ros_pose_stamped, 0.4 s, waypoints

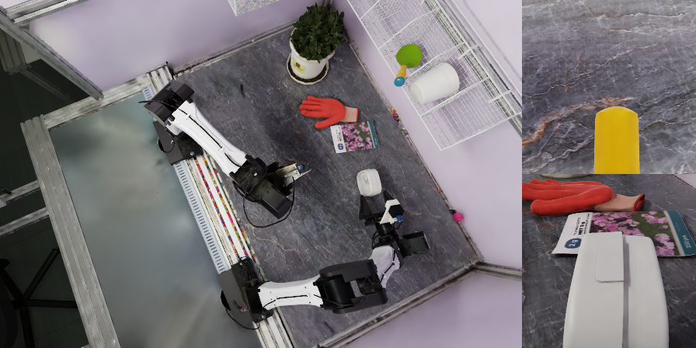R 509 -206 64, 25 95 -18, 97 -26 -3, 76. L 264 -32 145, 68 0 -74, -2 -100 -2, 16. Camera 117 -124 941, 9 17 -98, 90 -43 0
right_pose: {position: {x: 0.5092, y: -0.2060, z: 0.0644}, orientation: {x: -0.616, y: -0.460, z: -0.499, w: 0.401}}
right_gripper: {position: 0.0762}
left_pose: {position: {x: 0.2638, y: -0.0320, z: 0.1454}, orientation: {x: -0.932, y: 0.016, z: -0.363, w: 0.006}}
left_gripper: {position: 0.0160}

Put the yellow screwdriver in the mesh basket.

right_pose: {position: {x: 0.4867, y: -0.2423, z: 0.0980}, orientation: {x: -0.635, y: -0.427, z: -0.517, w: 0.385}}
right_gripper: {position: 0.0765}
left_pose: {position: {x: 0.3050, y: 0.0742, z: 0.2494}, orientation: {x: -0.909, y: -0.016, z: -0.414, w: 0.037}}
left_gripper: {position: 0.0089}
